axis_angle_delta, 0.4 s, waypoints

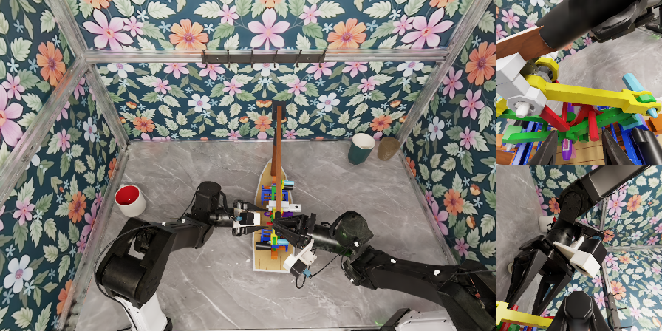R 244 -10 217, 31 95 0, 3 0 100, 18. L 304 21 140, 5 -98 -21, -87 6 -49, 45. Camera -107 72 900, 63 -1 -78, -1 -100 0

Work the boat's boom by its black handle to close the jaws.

right position: 0.0 0.0 0.0; gripper: 0.5
left position: 1.9 -0.4 1.0; rotation: 0.08 1.00 -0.01 14.6; gripper: 4.6
